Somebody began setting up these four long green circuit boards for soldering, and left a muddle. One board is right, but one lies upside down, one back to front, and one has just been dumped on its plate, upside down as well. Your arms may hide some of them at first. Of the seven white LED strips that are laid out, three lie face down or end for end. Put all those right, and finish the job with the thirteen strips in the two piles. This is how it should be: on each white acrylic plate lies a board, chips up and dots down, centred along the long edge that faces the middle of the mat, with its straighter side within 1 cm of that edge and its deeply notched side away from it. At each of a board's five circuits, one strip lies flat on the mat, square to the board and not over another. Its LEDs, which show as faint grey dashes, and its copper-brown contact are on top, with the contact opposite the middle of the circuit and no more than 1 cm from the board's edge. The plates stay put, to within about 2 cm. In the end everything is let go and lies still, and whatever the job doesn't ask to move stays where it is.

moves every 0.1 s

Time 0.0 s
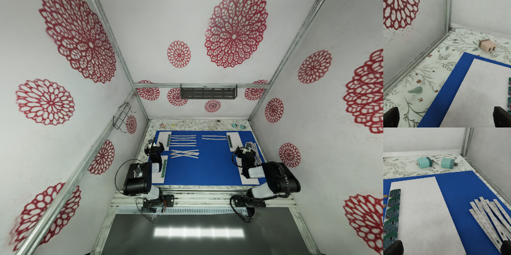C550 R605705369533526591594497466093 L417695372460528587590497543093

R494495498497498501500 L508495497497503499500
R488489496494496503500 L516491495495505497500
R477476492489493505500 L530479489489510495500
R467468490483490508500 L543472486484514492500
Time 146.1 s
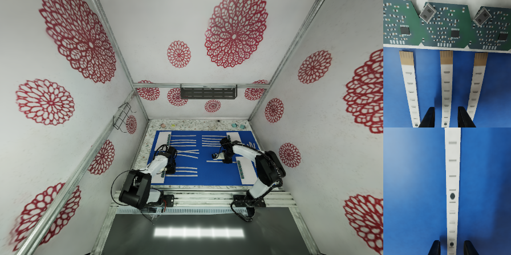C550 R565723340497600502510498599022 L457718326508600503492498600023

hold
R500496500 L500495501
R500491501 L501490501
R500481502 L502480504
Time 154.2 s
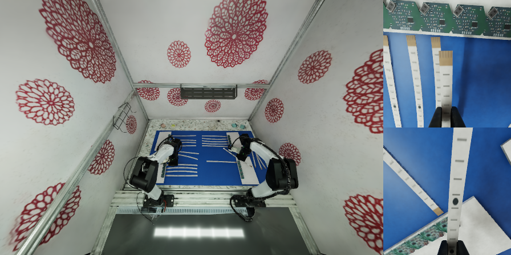C550 R588713339501600503562496578008 L458712336494600495493504600009

R421495474499454501500 L508515516508502494500
R427498476499457501500 L506513517508502494500
R434502478499460502500 L506513516507502495500
R458509485499472502500 L507509515506502495500
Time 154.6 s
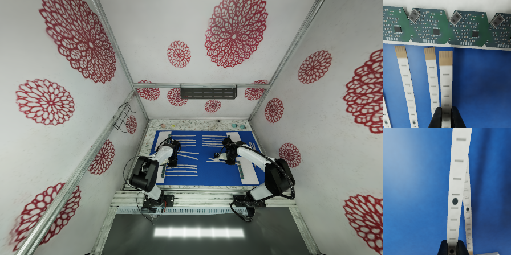C550 R567713334501600504524496597008 L457716337495600497494502600009

R478515491498483502500 L508506515505502495500
R496519495498492501500 L509503514505501496500
R503518498499497501500 L509502513505501496500
R504514500 L510501511504501496500
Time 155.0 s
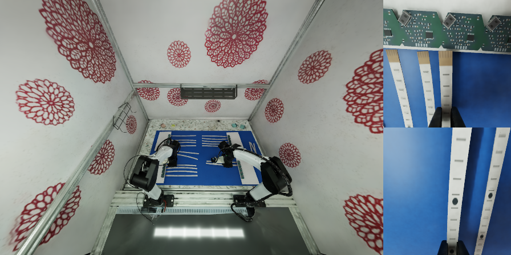C550 R563720331500600502510498599008 L456717338495600499494501600009

R505511502 L510501511504501496500
R504507502 L510501511504501496500
R504505501 L510501511504501496500
R502502500 L509500509503501496500
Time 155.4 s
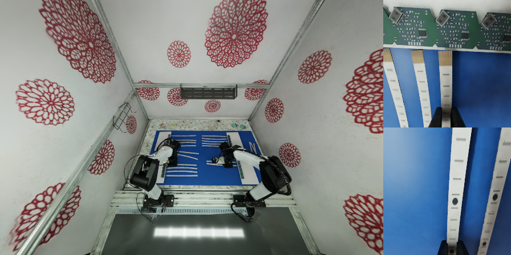C550 R565723332500600503510497599008 L456718339496600500494500600009

L508499506502501497500
R500499498 L506499504502501497500
R501499497 L505499503
R501499497 L503498502
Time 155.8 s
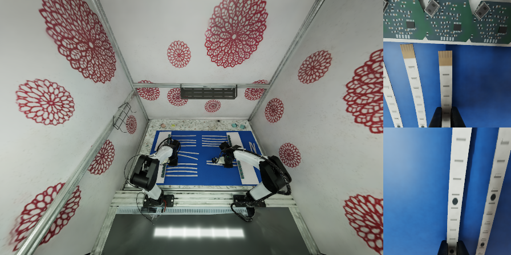C550 R565723333499600504510496599008 L458718340498600502494498600009

R500499497 L501499501
R500499497
R500499497
R500499497
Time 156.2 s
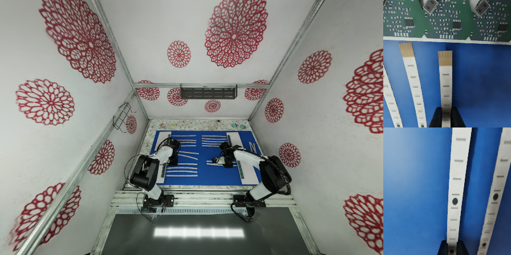C550 R565723332499600503509497600008 L458718340499600502494498600009

hold
hold
hold
hold
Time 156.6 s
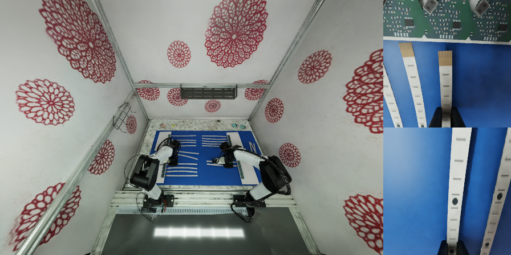C550 R565723331499600502509498600008 L458718340499600502494498600009

hold
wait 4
R499499501500500500515 L500499500500500500515
R499498501500500500515 L500499500500500500515
R499499501500500500511 L500499500500500500510
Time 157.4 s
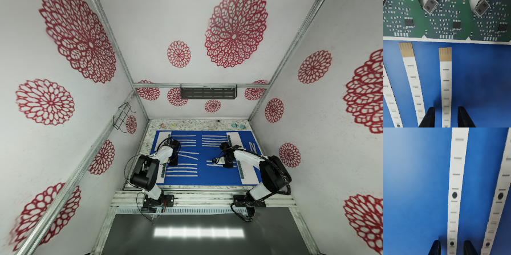C550 R565723331499600502509499600022 L458718340499600502494498600023

R499499502
R499494503 L500495501
R499490503 L500490501
R499481503 L501481501
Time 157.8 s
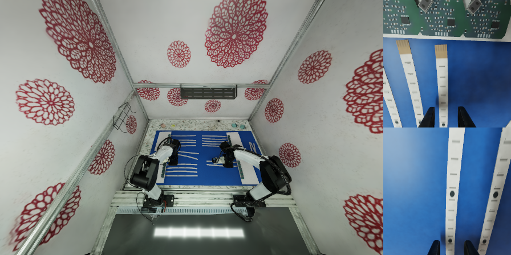C550 R565722332499600502509498600023 L458717341499600503494497600023

R500474502 L501474500
R514473504500507501500 L507472509499503501500
R528474505500514501500 L514474516498505501500
R553483506499525500500 L524481529497508501500
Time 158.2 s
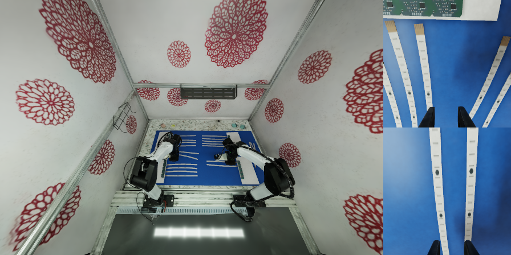C550 R570714334498600503518498598023 L462706348501600507497493600023

R568489507499533499500 L528491537495510502500
R576492509499538499500 L525498533494510503500
R578494509500540499500 L520501525494508503500
R578494511500540499500 L510502510495506503500
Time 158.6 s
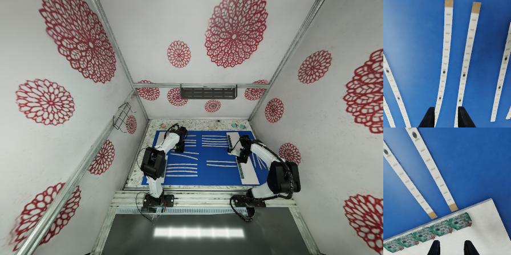C550 R593712337499600502557499582023 L472703362501600507506493600023

R578493513501540499500 L504504501495504503500
R578496514500540499500 L499506495495502503500
R578498512498540499500 L498507495495501502500
R574499511498539499500 L498507496496501502500
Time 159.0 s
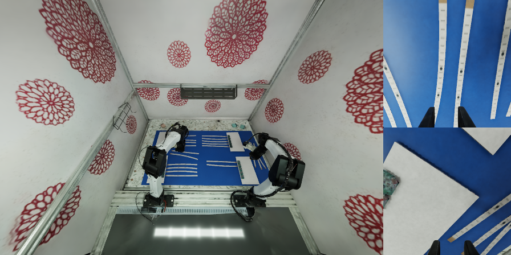C550 R615710341500600504584498554023 L472702362500600506508494599023

R571498510498538499500 L499507496496500502500
R557499507498531499500 L499507497497500502500
R545500504497526500500 L499507497497500502500
R526502500497517500500 L499507497
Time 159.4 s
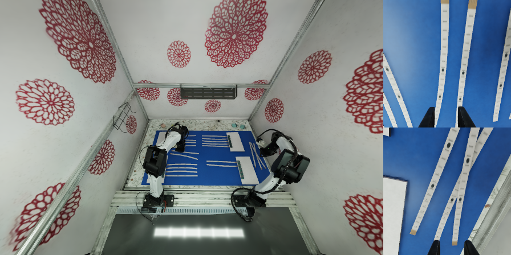C550 R636708345501600505598498521023 L472703362500600504509496600023

R514503498497511500500 L499505498
R505503497497506500500 L499502499
R504503498498503499500
R504503500
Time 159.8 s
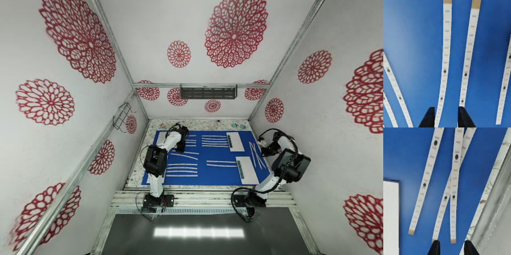C550 R638708345501600503599499514023 L472704362499600502509498600023

R504504500
R504504500
R504504500
R503503500
R503502500
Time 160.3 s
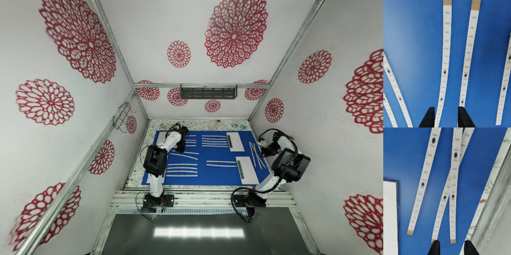C550 R638709345501600502599499513023 L472704362498600502509498600023

R502501501
R502500501
R501500502
hold
hold
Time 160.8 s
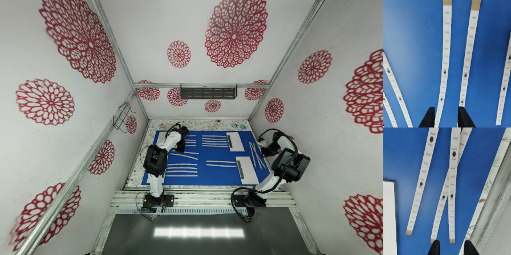C550 R638709345502600502599498513023 L472704362498600502509498600023

hold
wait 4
R499506501 L497505500
R498512503 L493509501500501500500
R499524504 L488519502500503500500
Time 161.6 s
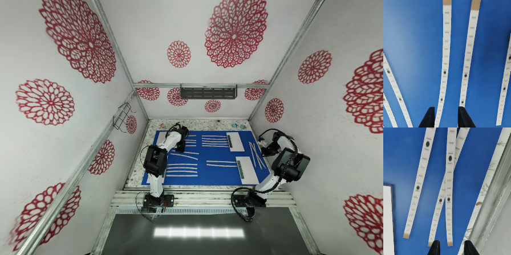C550 R639710346503600503599497512023 L472705362498600502510498599023

R499535504499499501500 L484529502500506500500
R498538502499499501500 L484533504501505499500
R498535503 L488533508503505499500
R498525502 L495527510504504498500
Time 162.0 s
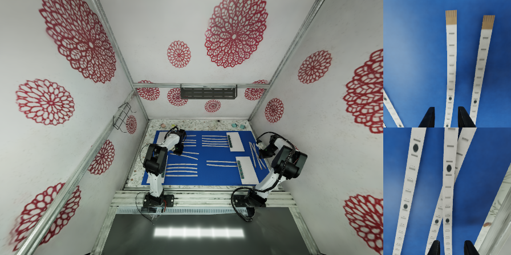C550 R640719347502600502599498512023 L468713361498600500513500599023

R497519500 L499522510505503498500
R495514498 L499517507503501499500
R494511496499499501500 L498514503
R494508496 L497511501
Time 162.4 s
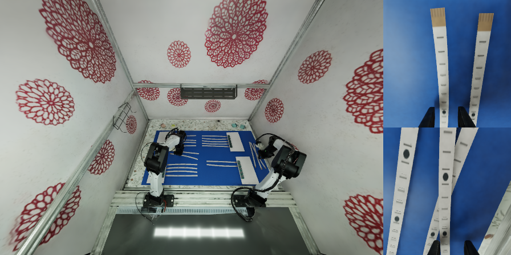C550 R640723348503600504599497512023 L468718362499600502516498599023

R494507495 L496509499
R493507495498499502500 L496507500
R493507494497499502500 L497505501
R493507494497499502500 L497504501
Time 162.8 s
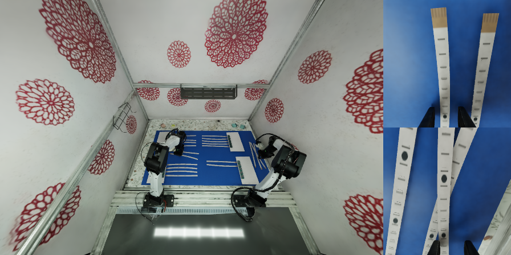C550 R640723348503600504599497512023 L468719362499600503516497599023

R493506494497499502500 L497504500
R494505495 L496504500
R495503496 L497503500
R497502497 L498501500
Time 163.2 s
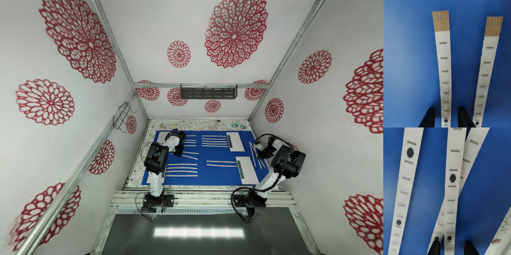C550 R639724347502600502599498513023 L467720362499600503516498599023

R498501497 L499501501
R498501497
R498501497
R498501498
R498501498
R498500498
R498500498
R498501498
R498500498
R498500498
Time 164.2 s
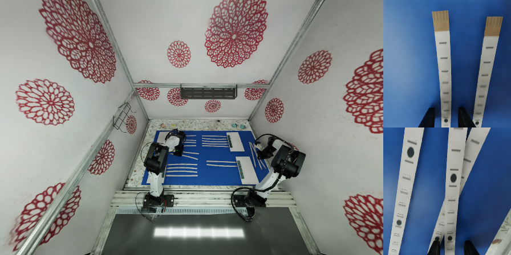C550 R639724347502600502599498513023 L467720362499600503516497599023

R498500498500500501490 L498501500499500500490
R498500498500500501490 L498500500499500500490
R500500498500500500488 L499500501500500500488
R503500499500500499493 L501501501500500500493
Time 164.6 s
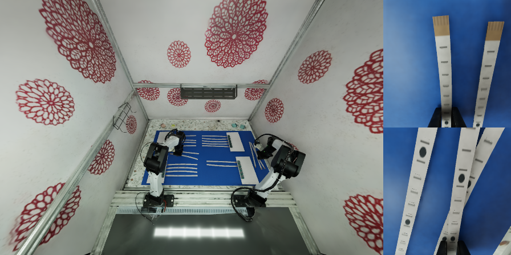C550 R637724347500600502599500513009 L467720362499600502516498599009

R504496500 L501496502
R505491500 L502492502
R505481501 L502482503
R506471502 L502471504
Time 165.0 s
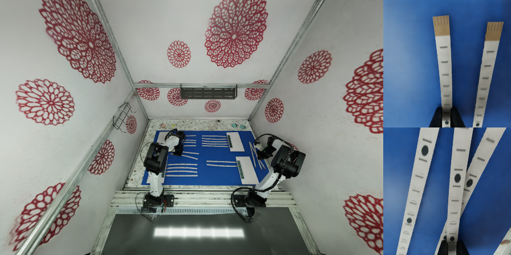C550 R637724346499600501599500513008 L467720362499600502516498599008

R496465500501495498500 L505462494500497500500
R488460503504490497500 L507456482500493500500
R466462497505478496500 L507465461499486500500
R447466492506469497500 L508475449499481500500
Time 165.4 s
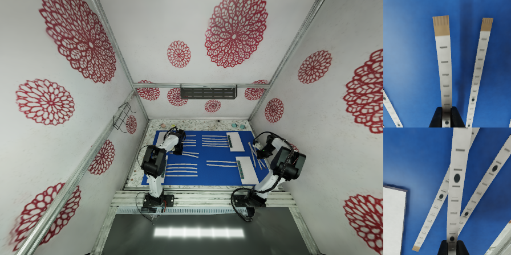C550 R632717344499600498598501521008 L467712361499600504511496599008

R432476484504462498500 L503495454498482500500
R430482484504459498500 L498508471498485500500
R431486486505458498500 L496512490500490499500
R431488487506458499500 L497511500502494499500
